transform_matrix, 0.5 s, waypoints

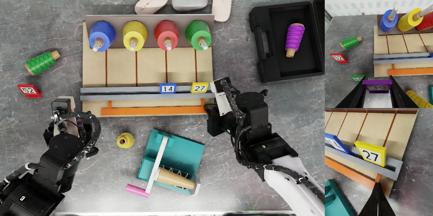R 346 -161 33, 45 40 -80, 37 -90 -24, 0. L 316 186 112, 74 1 -67, -2 -100 -4, 45. Camera 278 -4 719, 10 -3 -99, 0 -100 3
right matrix: 0.814 0.368 0.450 0.346 0.184 -0.897 0.401 -0.161 0.551 -0.243 -0.798 0.033; gripper: 0.000
left matrix: 0.669 -0.016 0.744 0.316 -0.039 -0.999 0.014 0.186 0.743 -0.038 -0.669 0.112; gripper: 0.045

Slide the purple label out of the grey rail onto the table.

right matrix: 0.829 0.358 0.431 0.343 0.187 -0.902 0.390 -0.163 0.528 -0.242 -0.814 0.028
left matrix: 0.632 -0.017 0.775 0.259 -0.042 -0.999 0.012 0.150 0.774 -0.040 -0.632 0.046; gripper: 0.000
